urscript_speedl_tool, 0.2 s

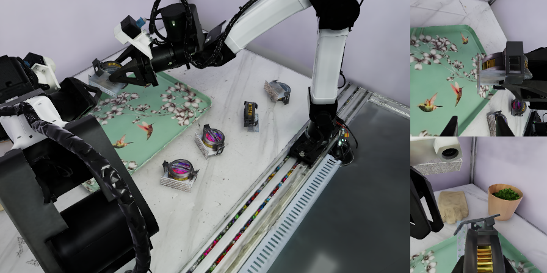R -203 431 577, -95 19 -23, -26 -10 96, 28. L -241 439 500, 25 47 85, 75 -65 14, 31. Camera 648, 1 75 66, 100 -1 0

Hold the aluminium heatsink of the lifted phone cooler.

speedl(in_tool([0.002, 0.002, -0.002, 0.00, 0.01, -0.01]), a=5) # right
rq_move(253) # right
speedl(in_tool([0.002, 0.004, 0.057, -0.01, 0.01, 0.02]), a=5) # left
rq_move(171) # left
